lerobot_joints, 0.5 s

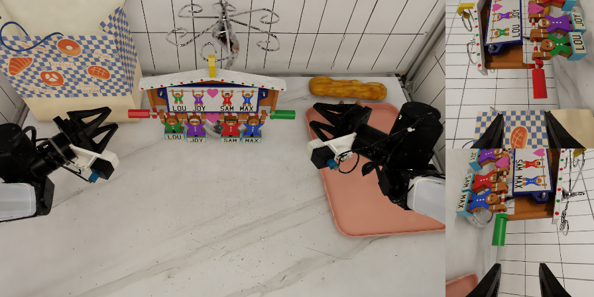R joints -3 93 45 34 -47 -91, 431 -200 193, 70 70 -17, 24 0 97, 43. L joints 10 107 41 63 56 90, 439 239 172, 69 -72 -2, -3 -1 -100, 43. Camera 4 5 714, 56 -1 -83, -1 -100 1
{"right_j1.pos": -2.6, "right_j2.pos": 93.4, "right_j3.pos": 45.5, "right_j4.pos": 33.8, "right_j5.pos": -46.9, "right_j6.pos": -90.8, "right_grip.pos": 46, "left_j1.pos": 10.2, "left_j2.pos": 107.0, "left_j3.pos": 41.5, "left_j4.pos": 63.4, "left_j5.pos": 55.9, "left_j6.pos": 89.8, "left_grip.pos": 47}

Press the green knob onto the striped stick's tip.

{"right_j1.pos": -4.4, "right_j2.pos": 89.4, "right_j3.pos": 44.3, "right_j4.pos": 29.0, "right_j5.pos": -49.5, "right_j6.pos": -92.0, "right_grip.pos": 48, "left_j1.pos": 12.2, "left_j2.pos": 103.9, "left_j3.pos": 39.9, "left_j4.pos": 61.7, "left_j5.pos": 59.1, "left_j6.pos": 89.4, "left_grip.pos": 47}
